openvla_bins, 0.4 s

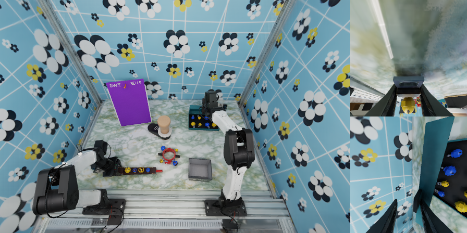R 202 -86 970, 5 -29 96, -3 96 29, 44. L -319 318 855, 36 58 73, -3 -78 63, 40. Camera 880, 0 -63 -78

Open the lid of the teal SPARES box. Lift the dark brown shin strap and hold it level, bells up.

130 100 147 127 128 128 120 128 117 106 122 129 128 0
